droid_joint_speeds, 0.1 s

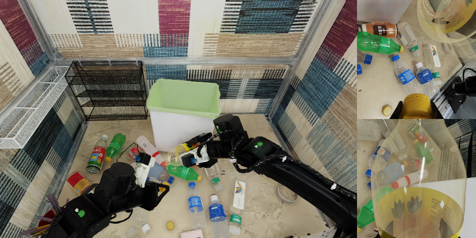R joints 38 83 78 -31 -19 -75, 305 -1 273, 39 72 -58, 67 20 71, 53. L joints -39 47 47 -35 17 -30, 188 91 239, 42 -72 -56, -46 -70 55, 29. Camera -64 62 804, 70 -5 -71, -5 -100 1

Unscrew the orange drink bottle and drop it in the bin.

[0.07, 0.02, 0.34, -0.09, 0.38, -0.09, 0.86, -0.15, 0.26, 0.10, -0.19, -0.14, 0.24, 1.00]
